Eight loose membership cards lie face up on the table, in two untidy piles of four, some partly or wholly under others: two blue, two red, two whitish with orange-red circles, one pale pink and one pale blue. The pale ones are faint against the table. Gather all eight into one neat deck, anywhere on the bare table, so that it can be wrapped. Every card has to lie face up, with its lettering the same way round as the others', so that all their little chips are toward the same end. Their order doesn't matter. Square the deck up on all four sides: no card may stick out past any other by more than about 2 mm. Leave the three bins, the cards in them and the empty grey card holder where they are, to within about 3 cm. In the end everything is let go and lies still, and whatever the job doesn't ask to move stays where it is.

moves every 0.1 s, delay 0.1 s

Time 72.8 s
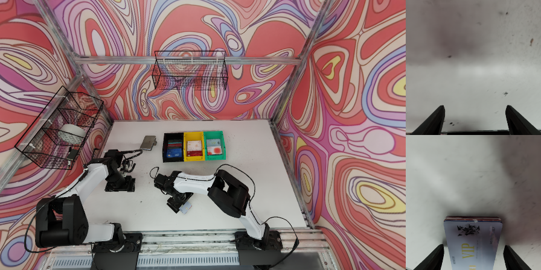C551 R478729323501600500565499576071 L411715334502600500600498502071

R499501501
R500503501
R500505500
R500507500
R499505500
R499503501
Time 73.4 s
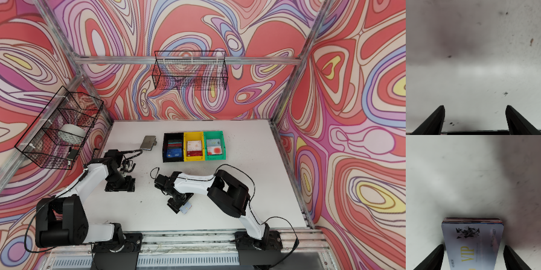C551 R478730322501600500565499576071 L411715334502600500600498502071

R499503501
R499503501
R499503501
R499503501
R499503501
R499503500
R499503500500500501478
R499503501500500501478
R500503501500500500487
R500503500
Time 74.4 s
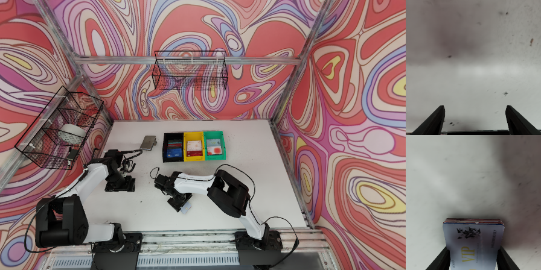C551 R478730322500600500565500576053 L411715334502600500600498502071

R500503500
R500503500
R500503500500500500506
R500503500
R500503500
R500503500
R500503500
R500503501
R500501501500500500516 L500500500500500500520
R500498501500500500516 L500500500500500500520
R500493500500500499511 L500500500500500500511
R501487501
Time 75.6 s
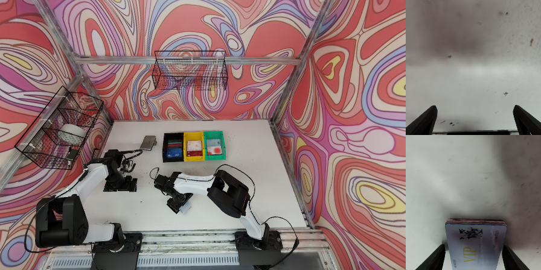C551 R477730322500600500565501576068 L411715334502600500600498502090

R500475501
R498463502
R496454503
R497449502
R511456503
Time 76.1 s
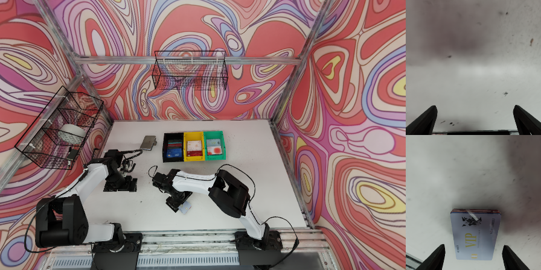C551 R477723322502600498565500576068 L411715334502600500600498502090

R524465504
R538473506
R546480508
R547484510
R530486508503498503500
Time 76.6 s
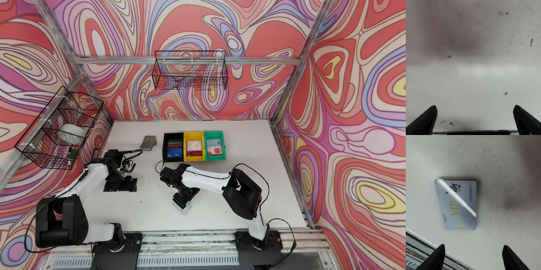C551 R489717323503600497566500575068 L411715334502600500600498502090

R528486509503497504500 L507501499500504500500
R530487510504497504500 L514501498500507500500
R540488511503498503500 L521501497500510500500
R529488510503498503500 L516501496500508500500
R528488510504497503500 L523502494499507500500
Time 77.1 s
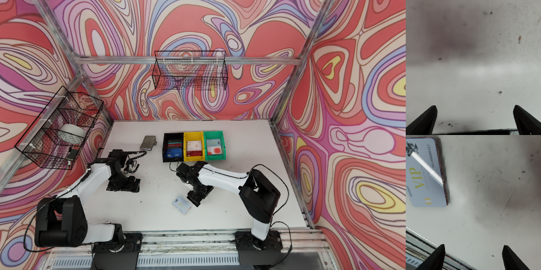C551 R504715325503600497567501574068 L415714334502600501600498494090

R531490509504496503500 L531503491499508500500
R542491509503497502500 L542503489499510500500
R531490509503498502500 L529503490499506500500
R529490510504497502500 L528504490498504500500
R533493508503496501500 L530505491498505500500
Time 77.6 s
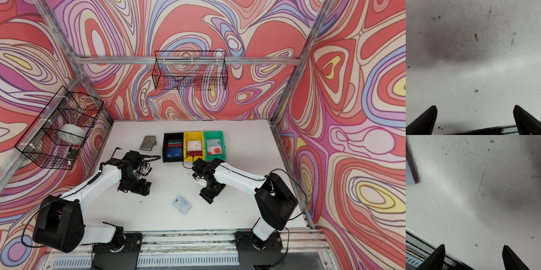C551 R516714327501600498567501574068 L428714333502600501598498480090

R544494508503497501500 L540505490498508500500
R532492507503497501500 L530505493498505500500
R531492507503495501500 L530504495499504500500
R534494507503495500500 L533504495499505500500
R545495507502496500500 L543505494499508500500
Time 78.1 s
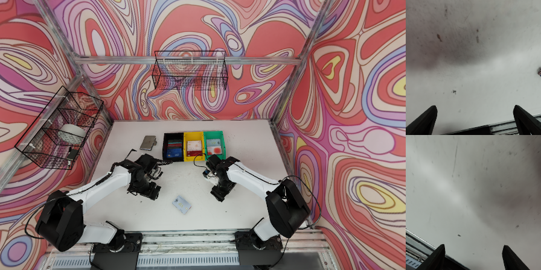C551 R529714330499600498567502574068 L441714329502600500595498469090

R533494506503496500500 L532505497499505500500
R532494505503495500500 L531506498500504500500
R535496505502494499500 L533506497500505500500
R544497505501496499500 L542507495500508500500
R533495504502496499500 L532506497500506500500
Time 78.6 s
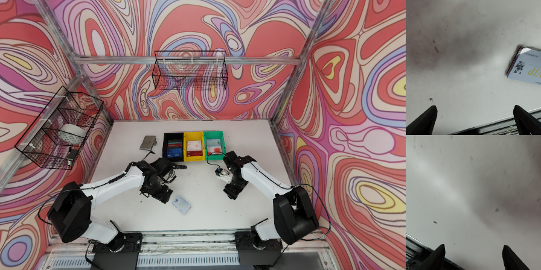C551 R544714332499600499568501573068 L455715327501600499591498458090

R531495503502494499500 L530507497500505500500
R531496502502494499500 L529507497499505500500
R534497502501495499500 L531508496499506500500
R530497502501495499500 L529508496499506500500
R523496502502494499500 L523507497499505500500
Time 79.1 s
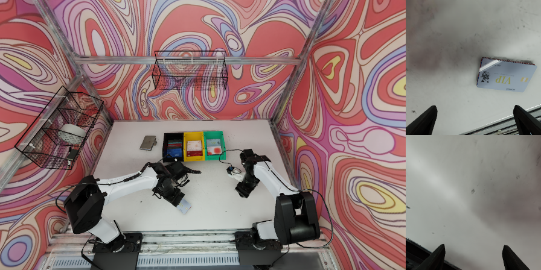C551 R557715334499600499568502573068 L468716325501600499586498449090

R519497501502495499500 L518508497499505500500
R516497501502496499500 L515508497499505500500
R514497501502497499500 L513508497499505501500
R512496502502497499500 L512508498499505501500
R512497501501497499500 L512507498499506500500
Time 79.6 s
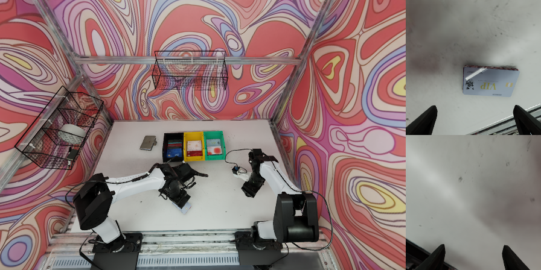C551 R563715335499600499567502575068 L474717325501600499583498444090

R512497501 L510508498499506500500
R512497501 L510508498499506500500
R508497501 L508507498499505501500
R505497501 L506506498499504501500
R503497501 L504506499499503500500
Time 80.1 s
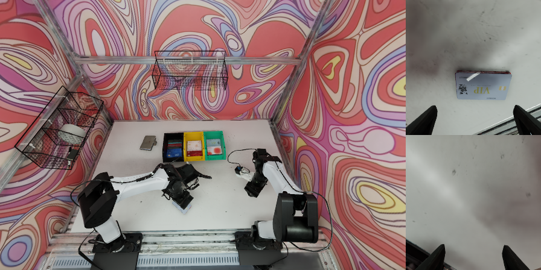C551 R566715335499600499566501575068 L477718324502600499580498440090

R503497501 L502506498
R503497501 L501506498
R503497501 L501506498
R503497501 L501505498
R502497501 L500503499
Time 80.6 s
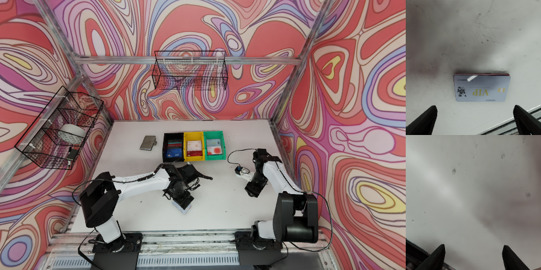C551 R567715335499600499565501576068 L478719325501600499579498439090

R501497501 L499502499
R501497501
R500497501 L499501499
R500498501 L498501499
L498501499
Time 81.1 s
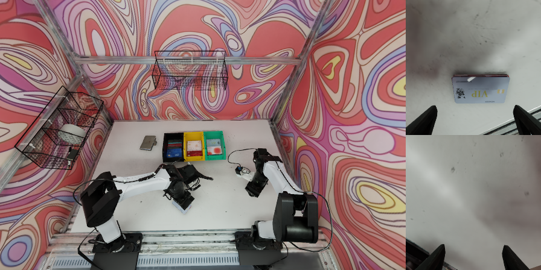C551 R567714335499600499565501576068 L479719324502600499578498438090

L498501499
L498501499
L498501499
L498501499
L498501499
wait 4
L502504498
L504508496
L504508497
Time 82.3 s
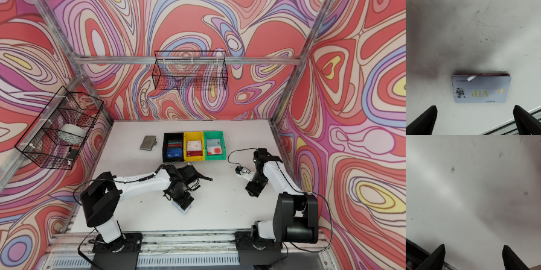C551 R567714335499600500565501576068 L478720324501600498578498438090

L505509497
L505510498
L505510497500500500500
L504510498
L504510499
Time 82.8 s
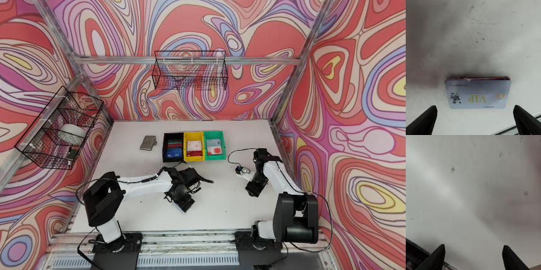C551 R567714335499600500565501576068 L479723323501600498578498437090

L503509500
L502508500
L502508500
L502506500
L502504499
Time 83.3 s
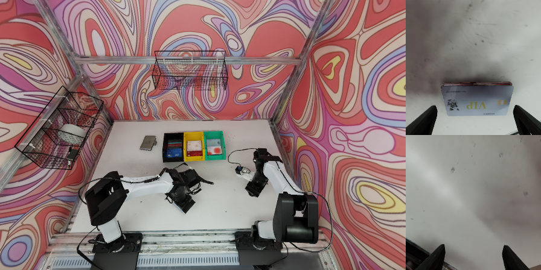C551 R567714335499600500565501576069 L479725323501600498578498437090

L502502499
L502502499
L501502499
L501502499
L501502499
hold
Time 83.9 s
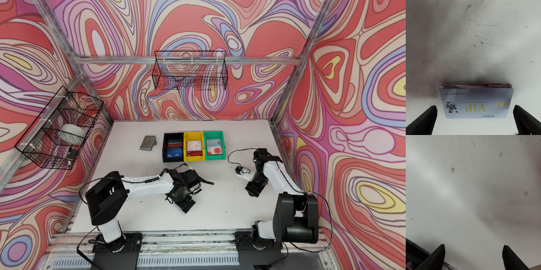C551 R567714335499600500565501576069 L480726323501600498578498437090

hold
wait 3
L500502500
L500504500
L500506500
L500507499
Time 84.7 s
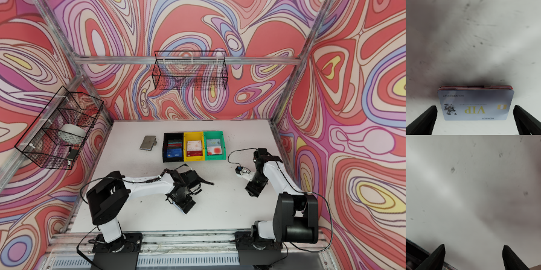C551 R567714335499600500565501576069 L480727323501600498578498438090

L500507500
L501506500
L501505501
L501504501
L501503500
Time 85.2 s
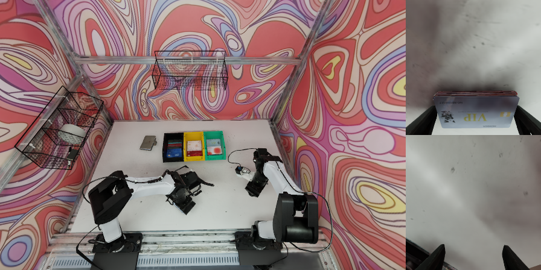C551 R567714335499600500565501576069 L480729322501600498578498438090

hold
hold
hold
L500501500501500500491
L500501500501500500491
L500501500500500500494
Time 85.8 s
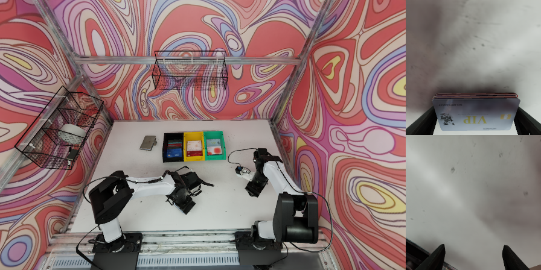C551 R567714335499600500565501576069 L480730322501600498578498438086

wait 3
L500501500500500500506
hold
L500498500500500500514
L500496500500500500506
L500493500500500500505
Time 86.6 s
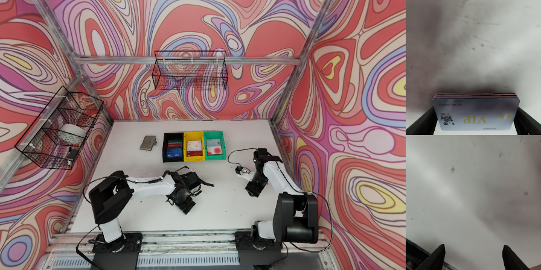C551 R567714335499600500565501576069 L480730322501600498578498438088

L500490500
L500479501
L501468501
L501455501
L502444502502500497500
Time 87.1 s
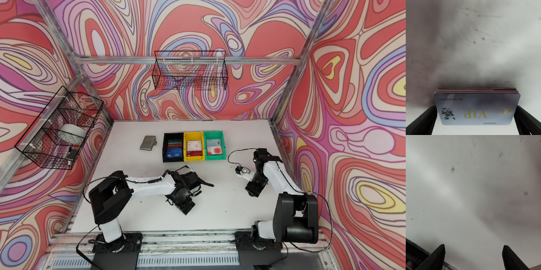C551 R567714335499600500565501576069 L479728322499600497578499438090

L491441495502500498500
L480444488
L475457485
L477468487
L481479489
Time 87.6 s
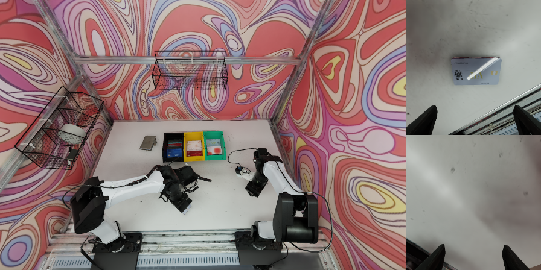C551 R567714335499600500565501576069 L476711319503600499578497438090

L483486490
L485488491
L487488493
L488487494
L488487494
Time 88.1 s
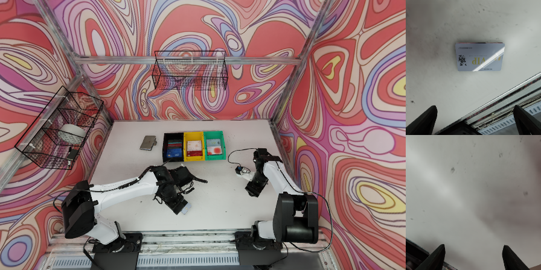C551 R567714335499600500565500576069 L472708316501600498578498438090

L489488495
L491490496
L493492497
L495492498
L495492499
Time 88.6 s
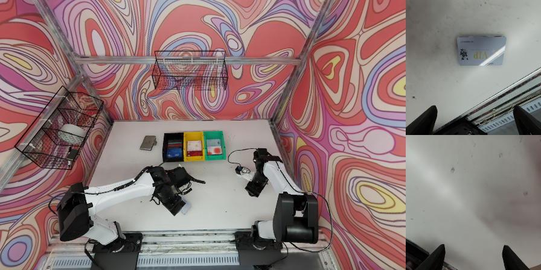C551 R567714335499600500565500576069 L470707315501600498578498438090

L496492499
L496492499
L497493499
L498495500
L499497501
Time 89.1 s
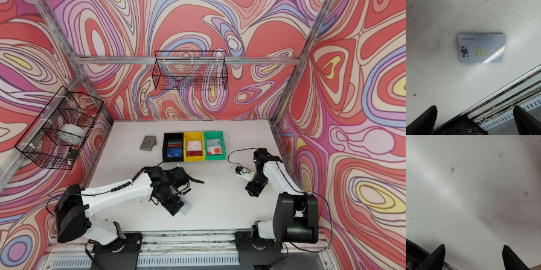C551 R567714335499600500565500576069 L469705315501600498578498438090

L500498502
L501499502
L502498502
L502498502
L502499502
L502499502
L502499502
L502499502
L502499502
L502499501
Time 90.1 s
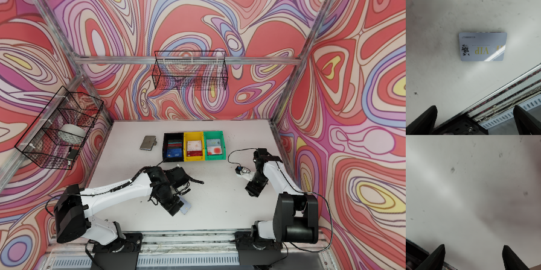C551 R567714335499600500565500576069 L469705314501600498578498438090

hold
hold
hold
hold
hold
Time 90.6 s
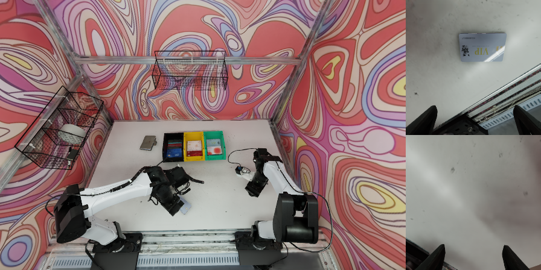C551 R567714335499600500565500576069 L469705315501600498578498438090

hold
hold
hold
hold
hold
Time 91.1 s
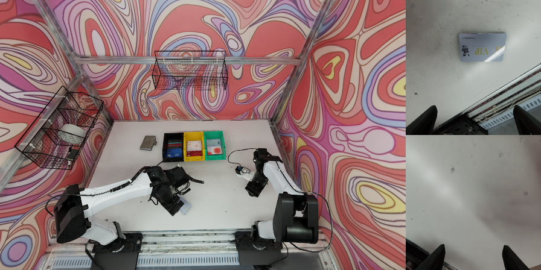C551 R567714335499600500565500576069 L469705315501600498578498438090

hold
hold
hold
